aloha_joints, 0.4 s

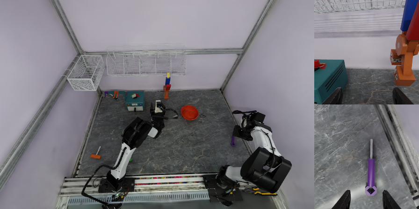R joints -35 76 52 -45 -4 -10, 247 -465 97, 33 -16 -93, -42 -91 1, 40. L joints -38 132 65 74 -45 7, 499 60 128, 99 10 7, 11 -99 -4, 67. Camera -106 77 873, 63 -2 -78, -3 -100 0
[-0.668, 2.296, 1.137, 1.285, -0.778, 0.123, 0.70, -0.613, 1.322, 0.909, -0.779, -0.062, -0.170, 0.42]

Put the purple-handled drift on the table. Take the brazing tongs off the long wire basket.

[-0.710, 2.445, 1.400, 1.307, -0.753, 0.214, 0.69, -0.627, 1.353, 0.855, -0.743, -0.070, -0.193, 0.41]
